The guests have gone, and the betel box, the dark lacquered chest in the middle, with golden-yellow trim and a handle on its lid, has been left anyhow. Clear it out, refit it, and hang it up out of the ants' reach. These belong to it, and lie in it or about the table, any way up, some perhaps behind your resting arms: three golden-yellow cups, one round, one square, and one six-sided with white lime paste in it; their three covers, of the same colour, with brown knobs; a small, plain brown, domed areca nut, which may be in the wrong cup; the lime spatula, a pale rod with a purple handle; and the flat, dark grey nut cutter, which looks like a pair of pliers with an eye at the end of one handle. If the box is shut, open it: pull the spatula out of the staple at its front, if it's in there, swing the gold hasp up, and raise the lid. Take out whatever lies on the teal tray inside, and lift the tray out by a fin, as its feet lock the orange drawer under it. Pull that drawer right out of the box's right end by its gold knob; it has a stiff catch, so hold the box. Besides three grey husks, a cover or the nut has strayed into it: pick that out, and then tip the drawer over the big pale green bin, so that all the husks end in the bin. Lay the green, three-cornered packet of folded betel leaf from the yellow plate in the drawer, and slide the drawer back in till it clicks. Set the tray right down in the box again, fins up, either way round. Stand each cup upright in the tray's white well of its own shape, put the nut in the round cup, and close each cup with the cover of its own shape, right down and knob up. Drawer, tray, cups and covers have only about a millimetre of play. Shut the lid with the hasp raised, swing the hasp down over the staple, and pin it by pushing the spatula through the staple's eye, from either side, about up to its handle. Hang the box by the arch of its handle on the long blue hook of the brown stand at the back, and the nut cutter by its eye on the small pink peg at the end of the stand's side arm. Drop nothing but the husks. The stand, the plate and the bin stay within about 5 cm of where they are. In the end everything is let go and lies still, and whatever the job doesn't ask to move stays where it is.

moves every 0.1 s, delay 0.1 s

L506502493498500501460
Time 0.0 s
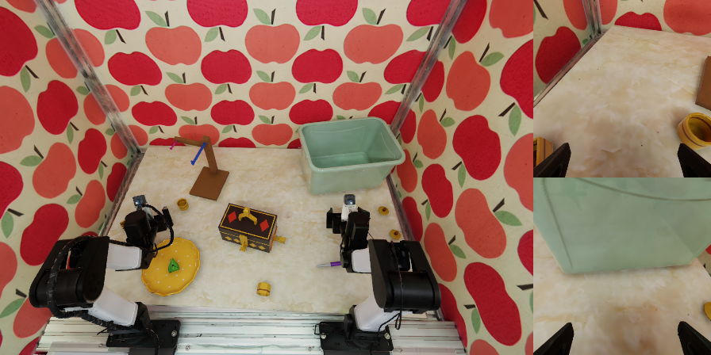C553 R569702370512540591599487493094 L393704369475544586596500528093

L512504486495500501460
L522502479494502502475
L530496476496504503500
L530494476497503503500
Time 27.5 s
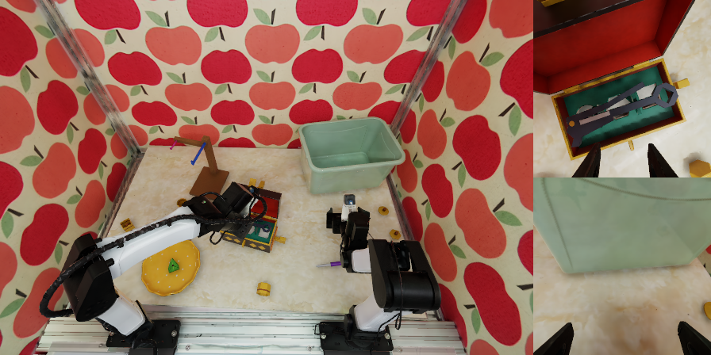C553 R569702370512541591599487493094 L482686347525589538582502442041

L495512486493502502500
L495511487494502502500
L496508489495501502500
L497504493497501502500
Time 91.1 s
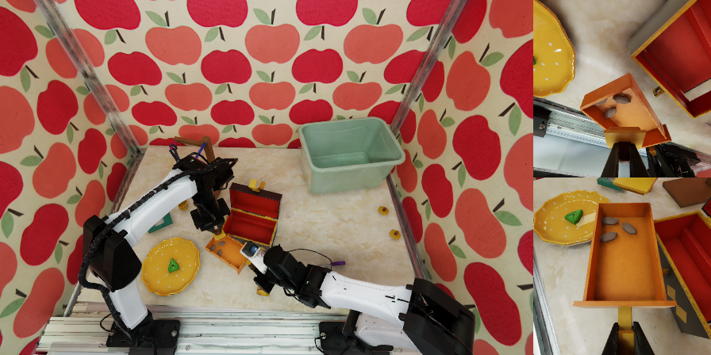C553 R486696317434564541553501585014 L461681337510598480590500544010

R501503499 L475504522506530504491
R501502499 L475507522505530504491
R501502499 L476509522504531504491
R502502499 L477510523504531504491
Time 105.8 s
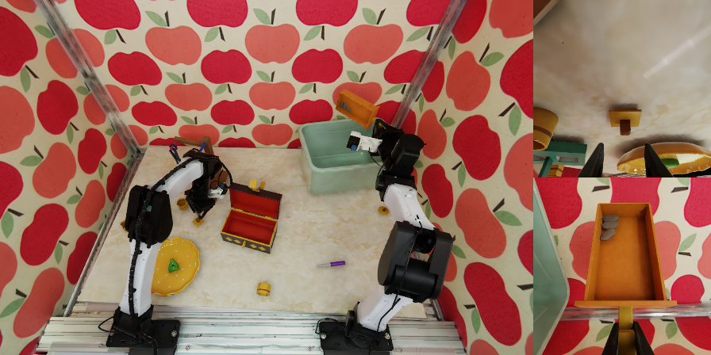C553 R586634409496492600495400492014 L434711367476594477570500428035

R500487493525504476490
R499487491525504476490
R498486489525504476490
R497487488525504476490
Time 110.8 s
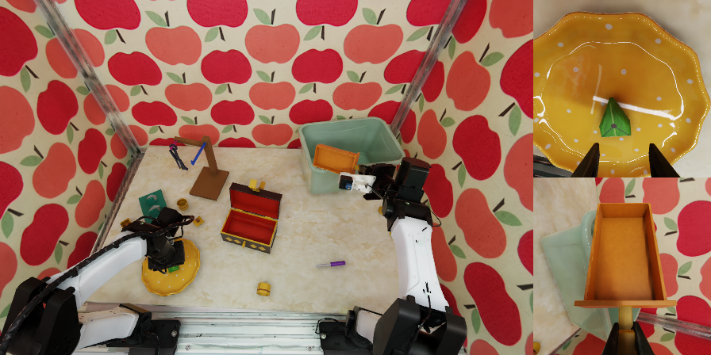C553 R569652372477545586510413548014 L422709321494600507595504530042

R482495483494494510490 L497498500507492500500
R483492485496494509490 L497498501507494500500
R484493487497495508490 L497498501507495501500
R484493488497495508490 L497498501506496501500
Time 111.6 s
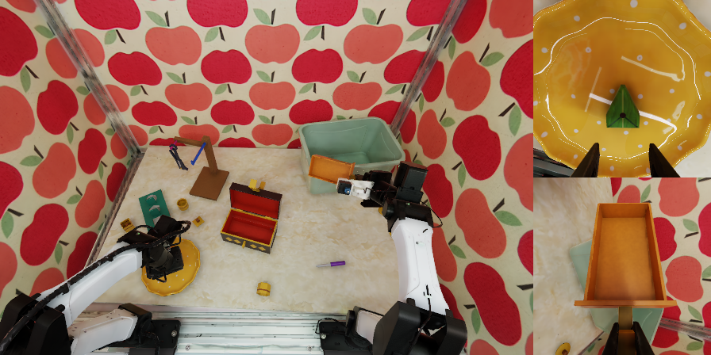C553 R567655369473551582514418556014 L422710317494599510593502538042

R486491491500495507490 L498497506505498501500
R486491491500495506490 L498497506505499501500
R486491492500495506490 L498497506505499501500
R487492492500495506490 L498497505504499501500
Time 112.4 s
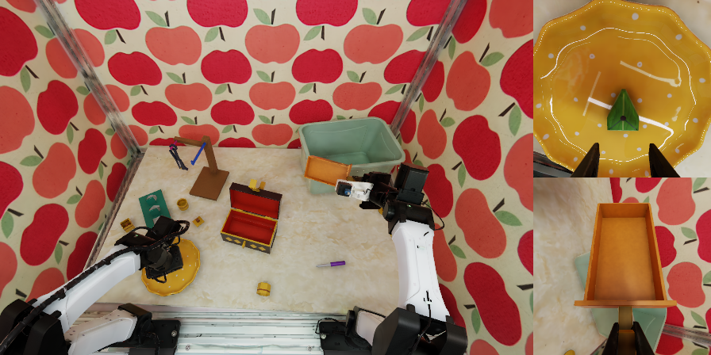C553 R563654366467550580517420557014 L421709319493599514592501539043

R500497501
R501497501
R501497502
R501498501
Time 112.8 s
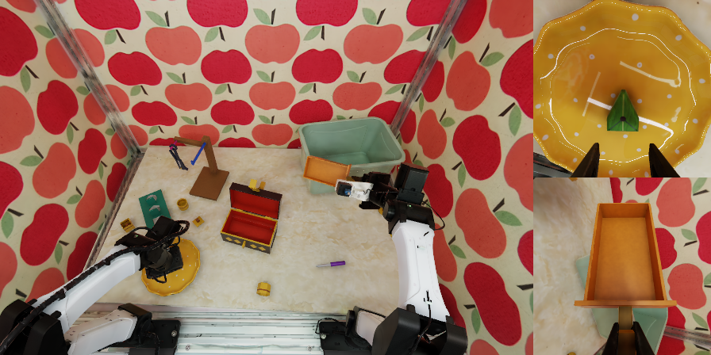C553 R563653366466550580517420557014 L421709319493599515592500539043

hold
hold
hold
R497513494494499503490 L500502503501501500505
R493526487489498507490 L500503506502503499505
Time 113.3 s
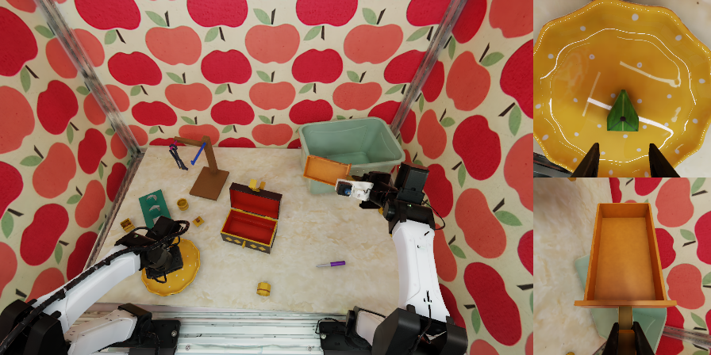C553 R563653366466550580517420557014 L421709319493599515592500539043

R491533483486498508490 L500504508502503499500
R488543478483497511490 L500507507502503500500
R486552474479497512490 L500510506
R487550475480497512490 L500511504
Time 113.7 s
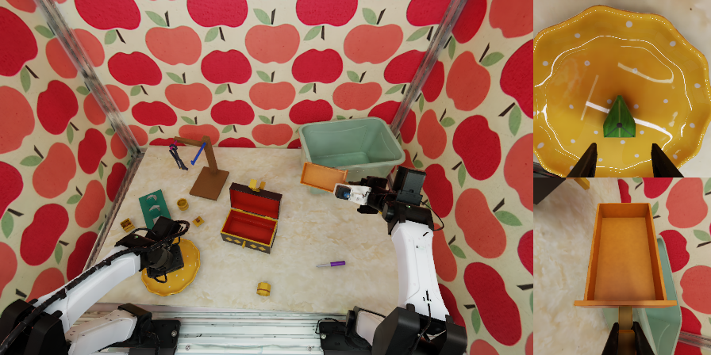C553 R561659363462555574520426565014 L421710320494598517593499538047

R487549474480497513490 L499512504
R486551473479497514490 L499512505
R486550474479497514490 L498511504
R485552472477496514490 L498510502499502500500
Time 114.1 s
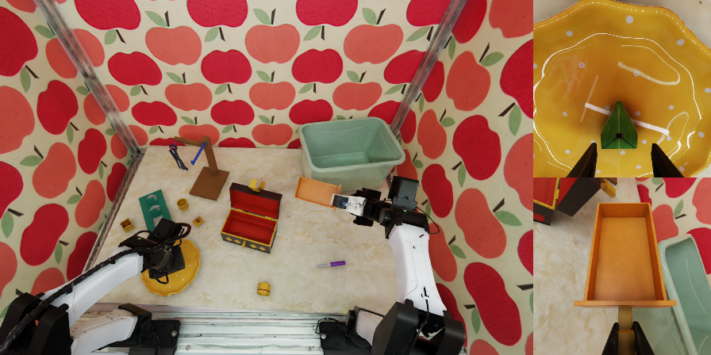C553 R557669357455561565525439575014 L421714320494598517593499537047

R484553471477496515490 L498508501498501500500
R485549471479496514490 L498507500
R483550469478496515490 L499506499
R482548468478495516490 L500504499
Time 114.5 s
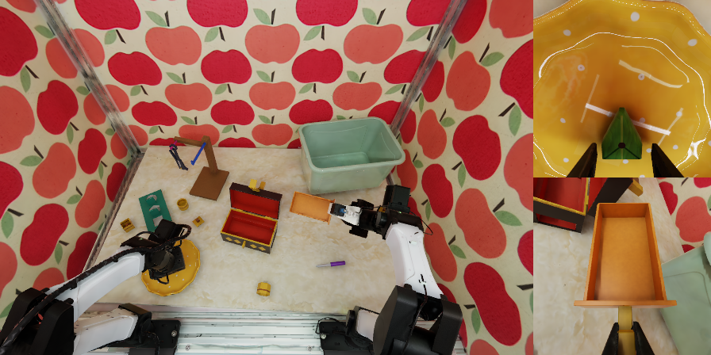C553 R554681351446566553529455585014 L420716321494598516593500538047

R482544470480495515490 L500503500
R482546470481495515490 L500502500
R482547471482495515490 L500502500
R485540475485496513490 L500502499
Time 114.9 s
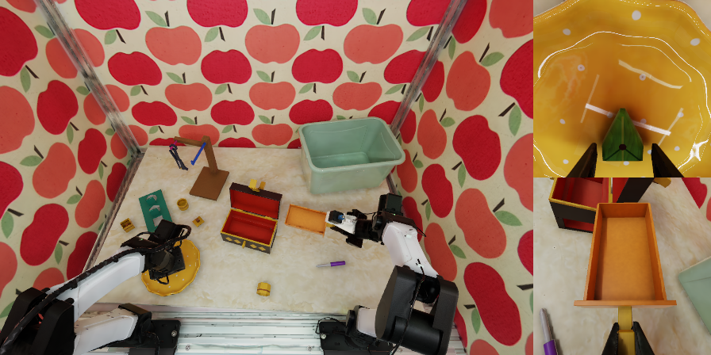C553 R551692346438567541530472591014 L420716321494598516593500538047

R486539477486496512490 L501502499
R488535479488497510490
R488534479488497509490
R488532478488498508490
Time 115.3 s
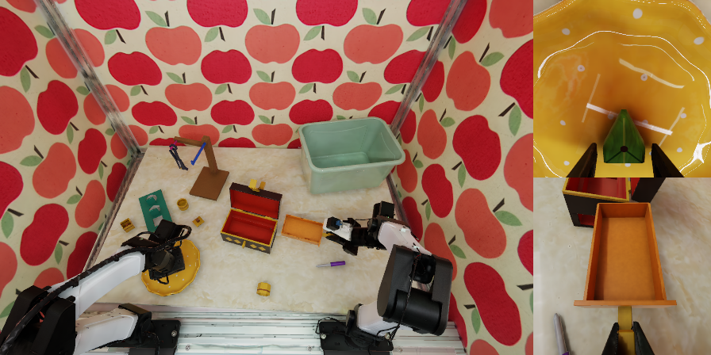C553 R549702342432566532529485594014 L420717320493599515593501537047

R487527480490498508490
R487523481491498507490
R487521481491498507490
R488518481491499507490
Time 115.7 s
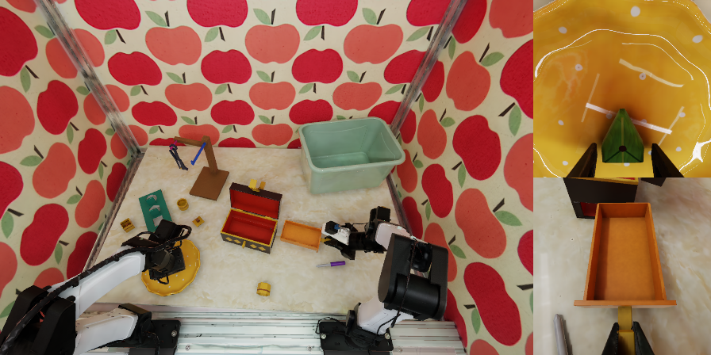C553 R548709341431566529529489595014 L420717320494599515593500537047

R487516479491499507490
R486515477490499507490
R485515476489499508490
R485515475488499508490
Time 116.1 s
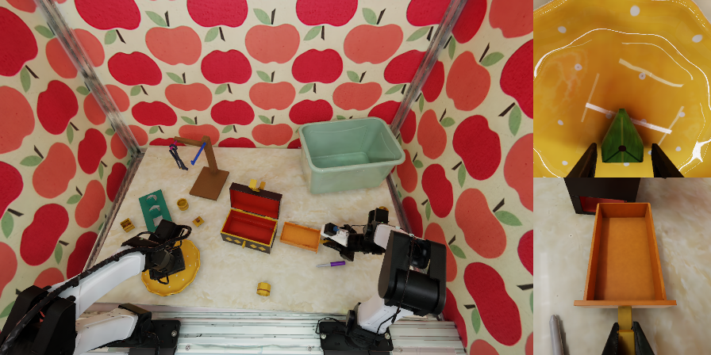C553 R547711340431566528529490595014 L421717320494599515593500537047

R486513476488499508490
R487510478489499507490
R488508479490499507490
R489508480491499507490
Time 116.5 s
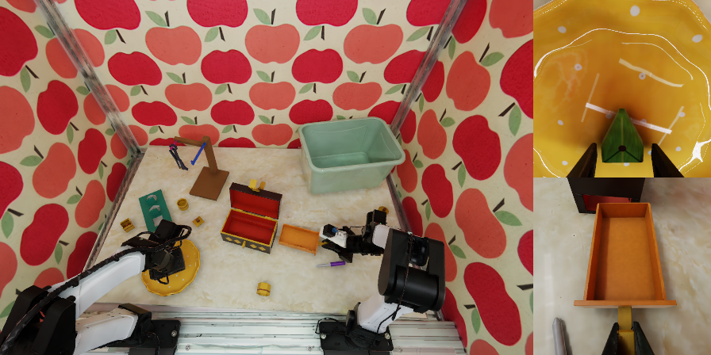C553 R547713340430566527529492595014 L421717320494599515593500537047

R489508480491499507490
R489508480491499506490
R491506482492499505490
R493503487494499504490
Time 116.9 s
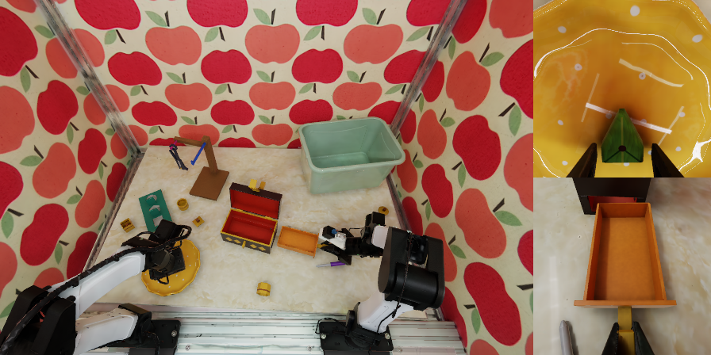C553 R545714337428565523529498596014 L421717320494599515593500537047

R496501492496500503490
R498500495
R499500497
hold
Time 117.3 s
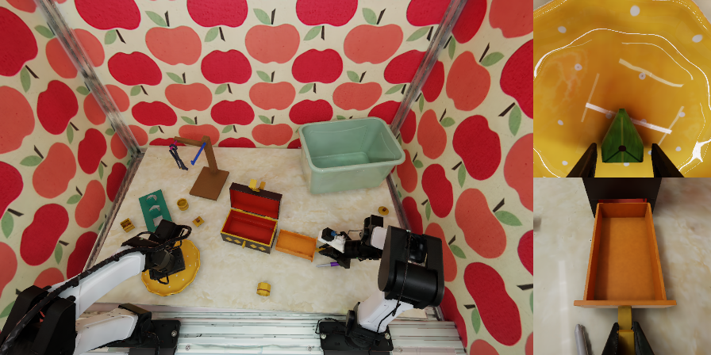C553 R544714335426564521529502596014 L421717320494599515593500537047

hold
L498497496498500501500
L497493492496500502500
L498485490496500502500
L499476491
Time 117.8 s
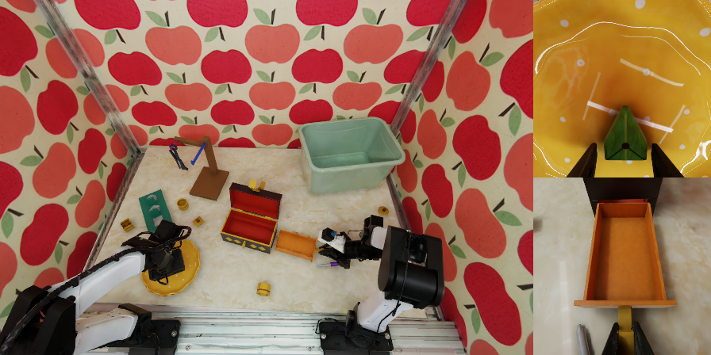C553 R544714335426563521529502596014 L420717319493599512593502537047

L501468495
L502466497
L502472499502499500500
L502477502503499499500
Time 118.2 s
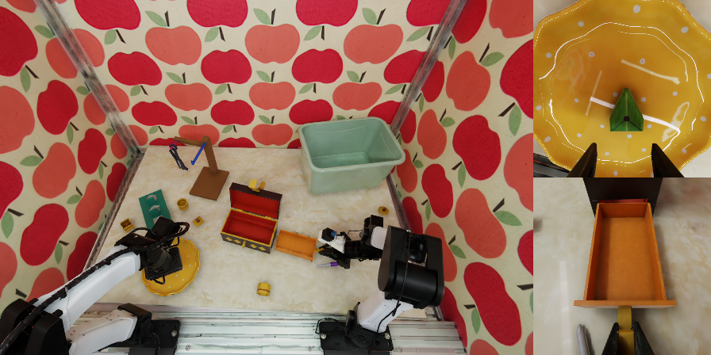C553 R544714335426563521529502596014 L421708318494599513593501536047

L501485502
L501488503
L501491503
L501491503
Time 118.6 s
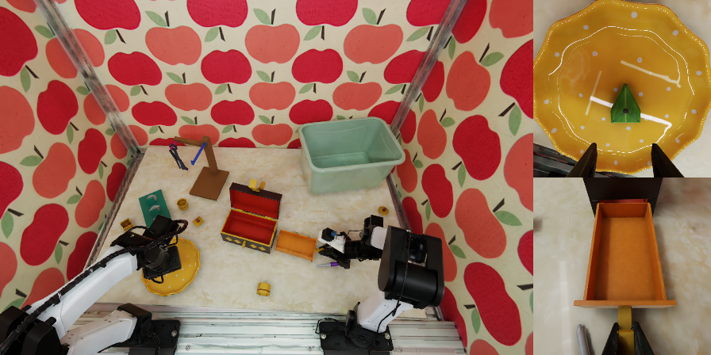C553 R544714335426563521529502596014 L421707317494599513593501536047

L501491504
L501491504
L501493504
L501496502
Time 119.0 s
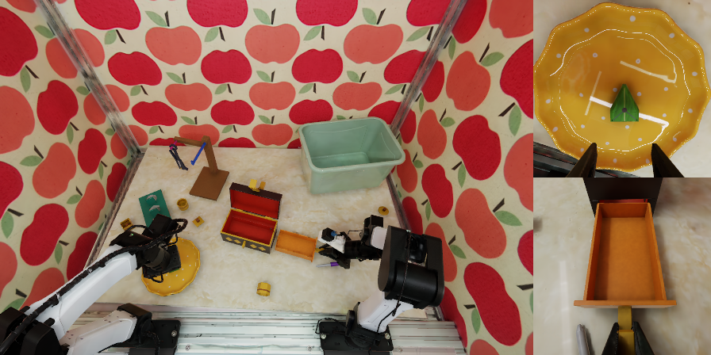C553 R544714335426563521529502596014 L421705318494599514593500537047

hold
hold
hold
hold
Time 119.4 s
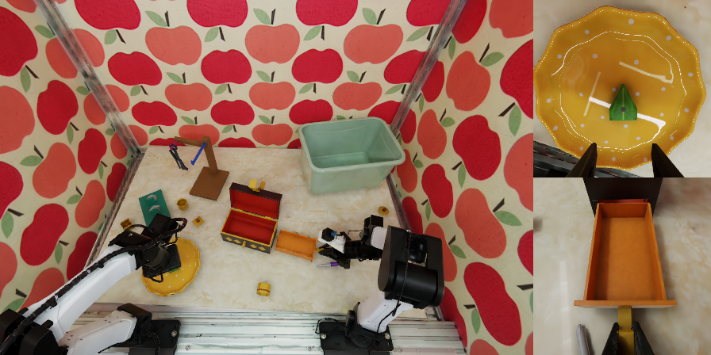C553 R544714335426563521529502596014 L421705318494599515593500537047

L499505502
L499509502
L499512503
L498515502
L497517500
L497518499
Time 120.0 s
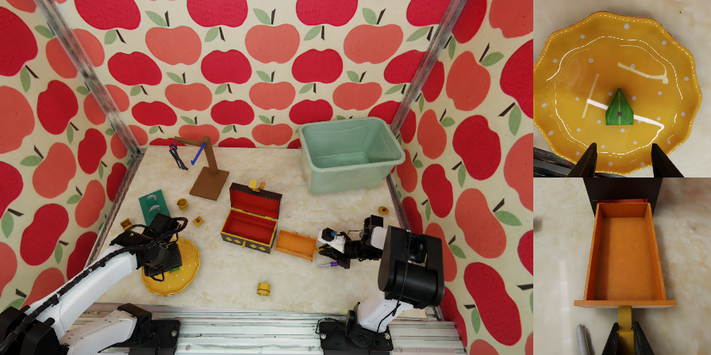C553 R544714335426563521529502596014 L422706320495599516593499537047

L497517500
L497515499498501501500
L497512499
L497510498
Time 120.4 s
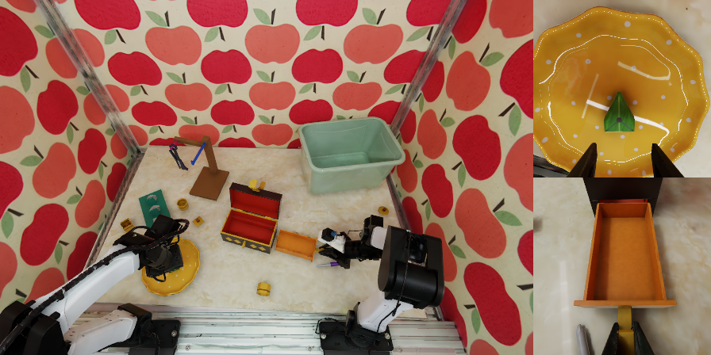C553 R544714335426563521529502596014 L422708320495599516593499537047

L497509497
L497509497
L497509496
L497507497
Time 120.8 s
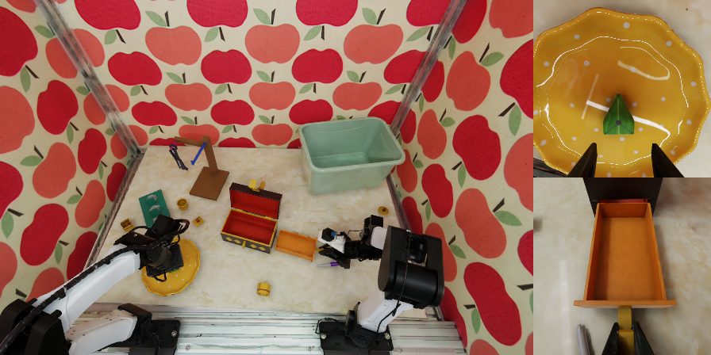C553 R544714335426563521529502596014 L421709320494599516593499537047

L499504498
hold
hold
hold
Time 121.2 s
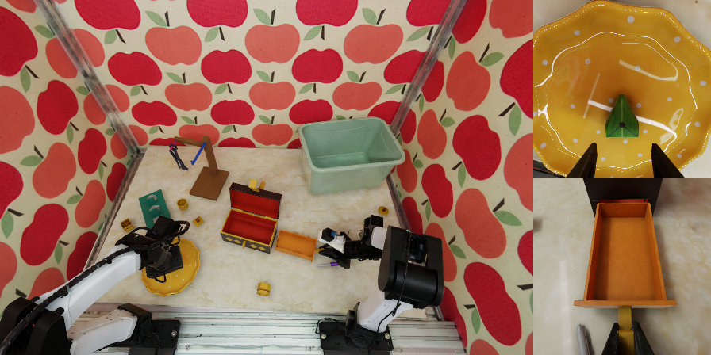C553 R544714335426563521529502596014 L421710320494599515593500536047

hold
L501502502501500500500
L501503505502500500500
L501507506
L500509506
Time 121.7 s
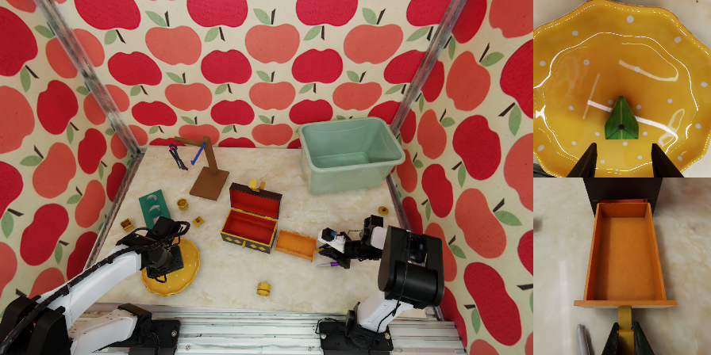C553 R544714335426563521529502596014 L421711320494599515593500536047

L500507505
L499506504
L498506504
L497508503
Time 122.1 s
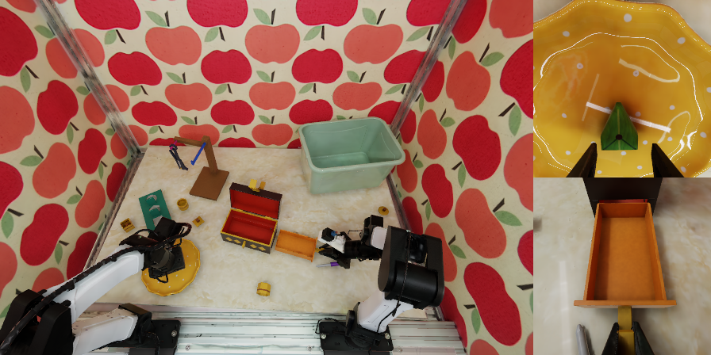C553 R544714335426563521529502596014 L421714321494599515593500536047

L498505502
L499504502500500500500
L499504501499500500500
L498503500
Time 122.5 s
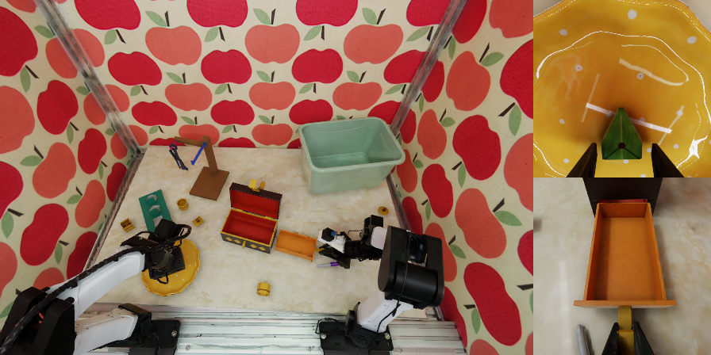C553 R544714335426563521529502596014 L421716321494599515593500536047

L499502500
hold
hold
hold
L500500500500499500460
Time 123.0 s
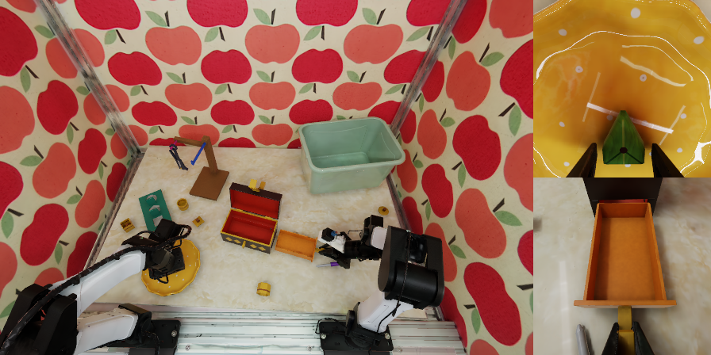C553 R544714335426563521529502596014 L420717321494599514593501536047

L500500500500499500460
L500500500500500500468
L500500500500500500468
L500500500500500500468
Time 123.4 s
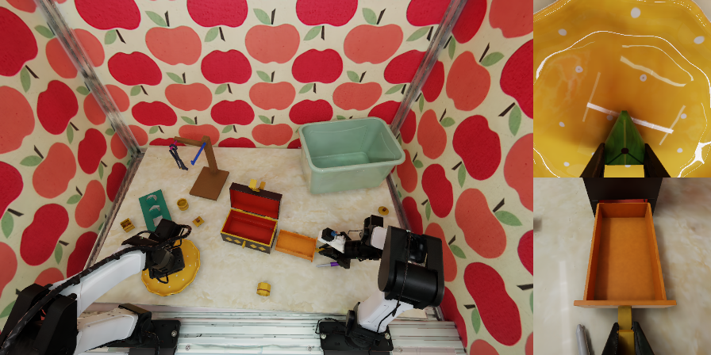C553 R544714335426563521529502596014 L420717321494599514593501536032

L502489498500498501490
L505479495499497502490
L519476496
L532475501501499501490
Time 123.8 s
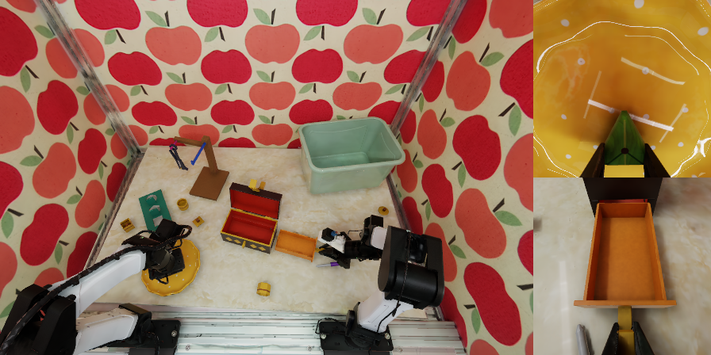C553 R544714335426563521529502596014 L422714319493599512593502536032

L537480501501500501490
L537484499499499502490
L537485500499499502490
L537485501500500502490
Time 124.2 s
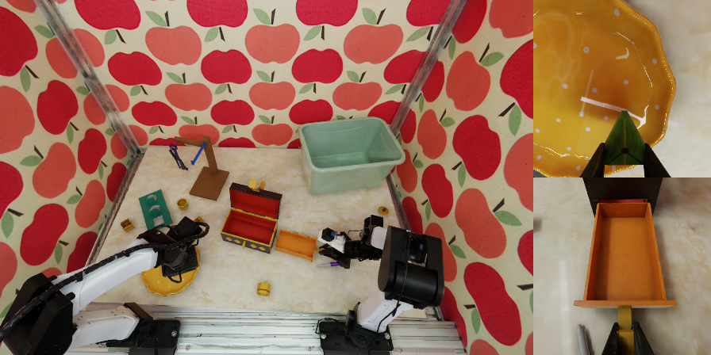C553 R544714335426563521529502596014 L435710319495599512595501531032

L537485502501500502490
L538484501501501503490
L537484501501501503490
L538484502501501503490
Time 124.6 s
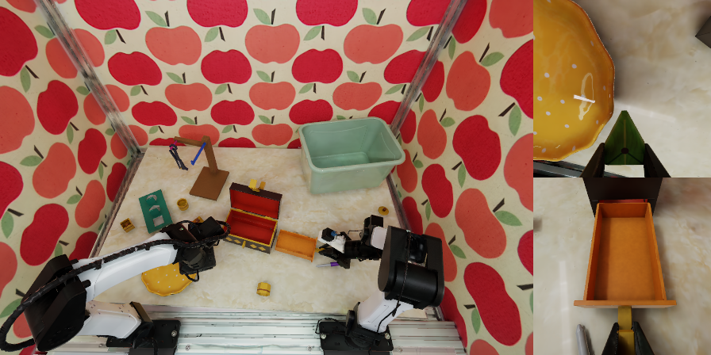C553 R544714335426563521529502596014 L448707319495599512597502526032

L537485501501502503490
L537485501501502503490
L537486501501503503490
L538486502501504503490
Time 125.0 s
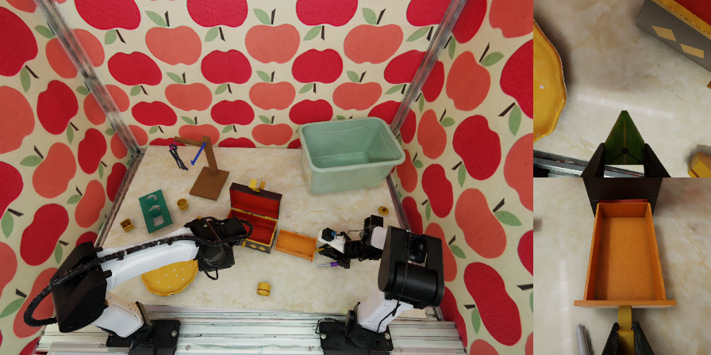C553 R544714335426563521529502596014 L464703320495599512598502520032

L537487503501505503490
L538488503501506503490
L538489503501507503490
L537490502501507503490
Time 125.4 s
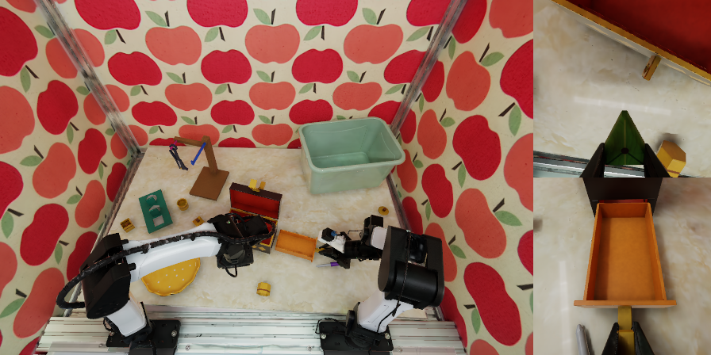C553 R544714335426563521529502596014 L477701321496599513599502514032

L537491503500508503490
L537492503500509504490
L538492504500511504490
L538494505500513503490
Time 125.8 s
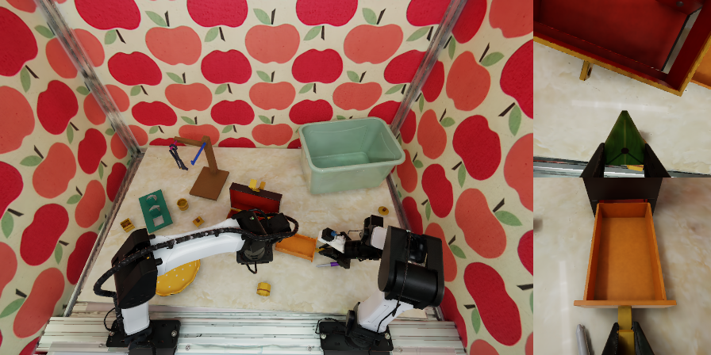C553 R544714335426563521529502596014 L492699323498599513600502506032

L537496507500515502490
L534498508500515502490
L533501513501516501490
L532504517501517500490
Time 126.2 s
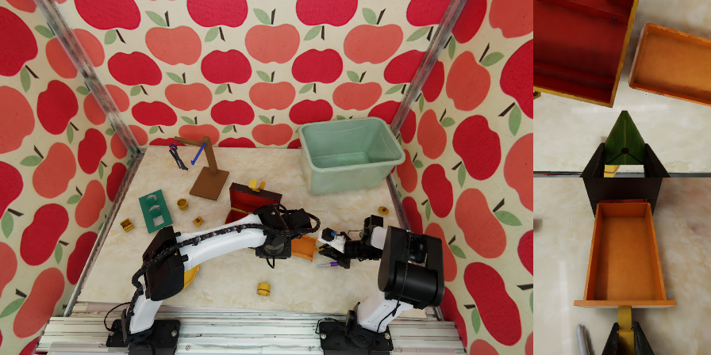C553 R544714335426563521529502596014 L505699327500599515600501494032

L530506519501517499490
L524507522501515499490
L518508521501512498490
L513506522501509498490
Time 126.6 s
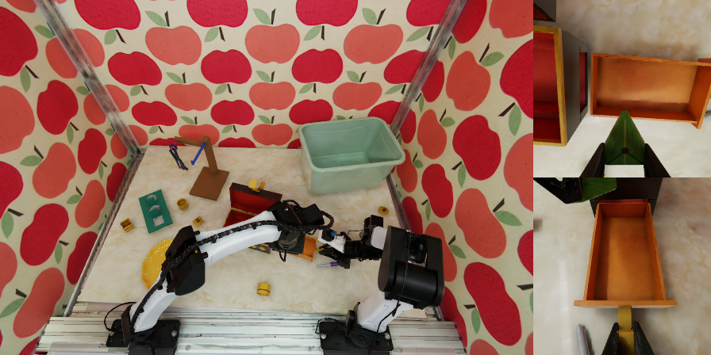C553 R544714335426564521529502596014 L516703334504599516598499478032

L512505519502507498490
L514502516502506497490
L512501510502505497490
L508502506501504498490
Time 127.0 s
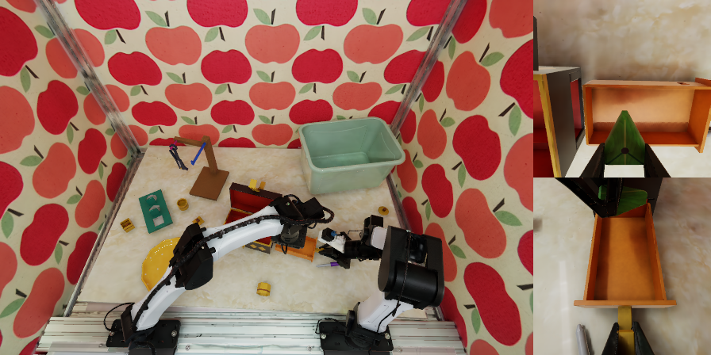C553 R544714335426564521529502596014 L518705339506598517597499474032

L504503503500503499490
L502505502
L500508501499502501490
L499510500498502502490
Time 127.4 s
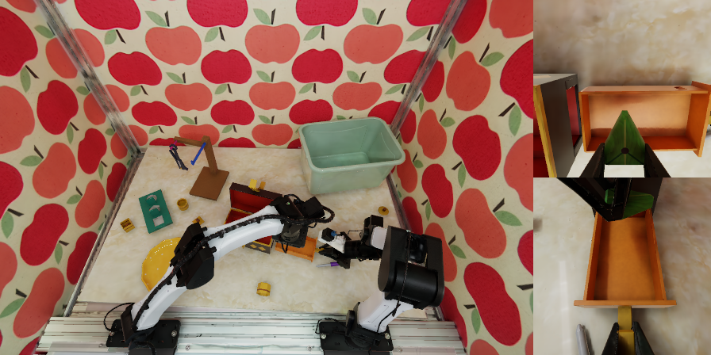C553 R544714335426564521529502596014 L518706340507598517596498472032

L498511499498501502490
L498509499498501502490
L499505499
L500504499
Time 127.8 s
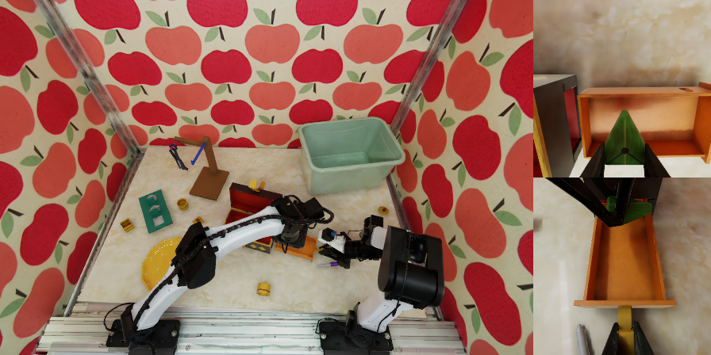C553 R544714335426564521529502596014 L518708340506598517596499472032

L500504499
L500503499
L500503499
hold
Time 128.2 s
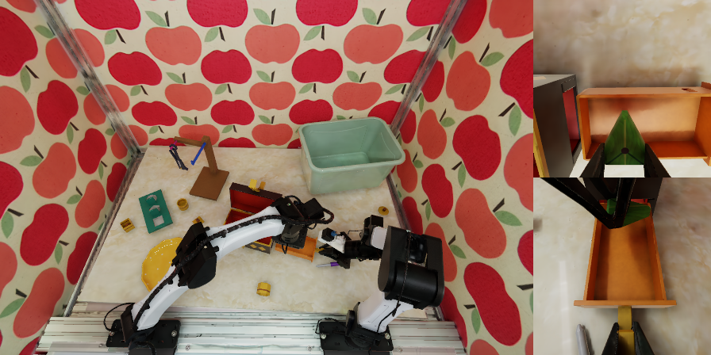C553 R544714335426564521529502596014 L518708340505599516596500472032

hold
hold
L500497500
L501497500
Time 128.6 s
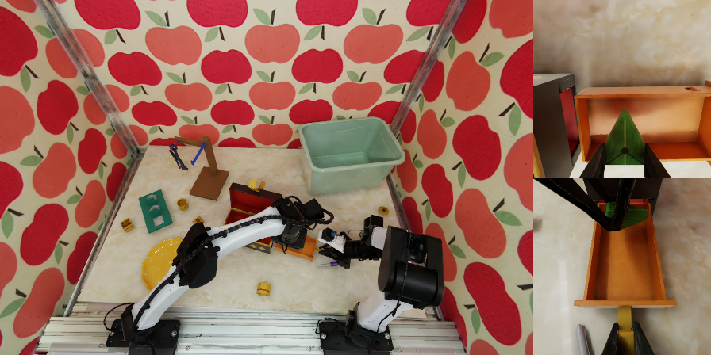C553 R544714335426564521529502596014 L518709340504599515596500471032

L501498500
hold
hold
hold
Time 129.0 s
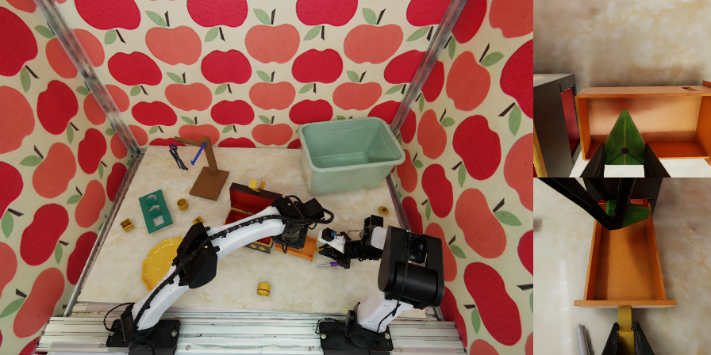C553 R544714335426564521529502596014 L518709340505599515596500471032

L500504502499499499490
L500509504498498499490
L500514504
L500517503
L500517501
L500516499
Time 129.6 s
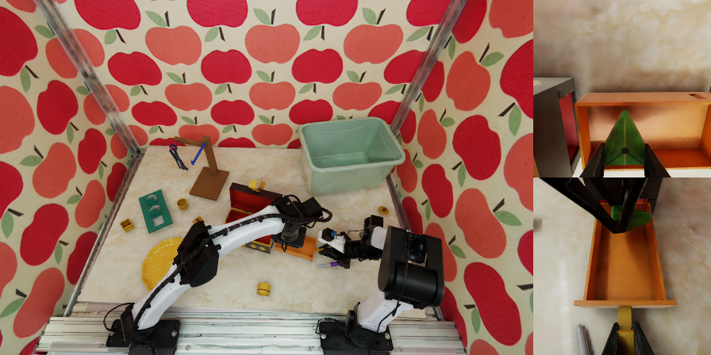C553 R544714335426564521529502596014 L518712341505599514596499472032

L500513499
L500511499500499500490
L499511499
L497513497499499502490
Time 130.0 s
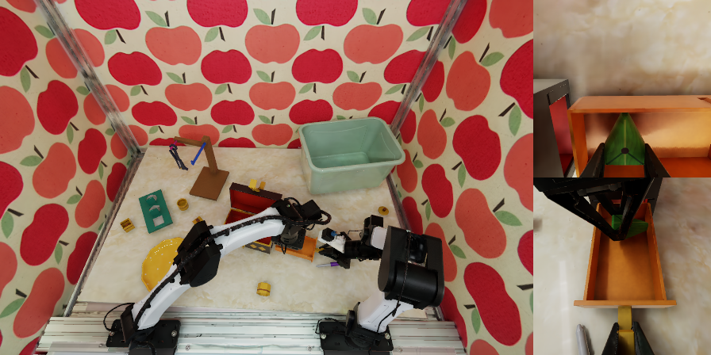C553 R544714335426564521529502596014 L517714341505599514596499472032

L496513497
L497510498
L498508498
L498508498
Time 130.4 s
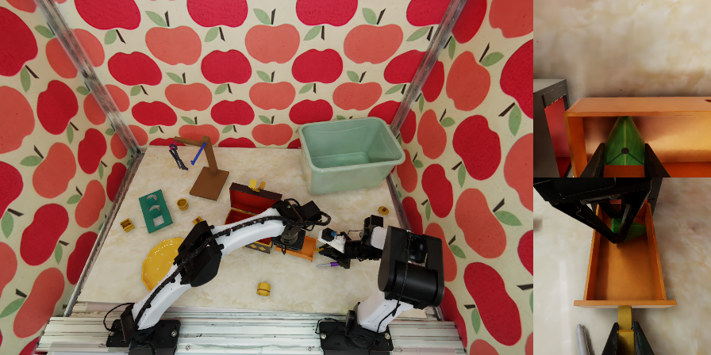C553 R544714335426564521529502596014 L517715341504599513596500472032

L498507498
L498507498
L498506498
L498505499
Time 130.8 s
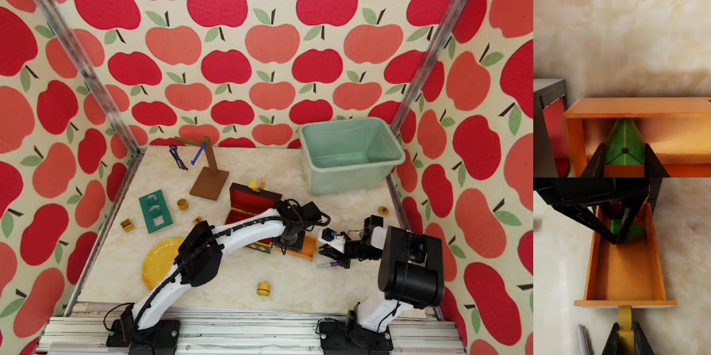C553 R544714335426564521529502596014 L517717341503599513596500472032

L500502500
hold
hold
L500501500500500500514
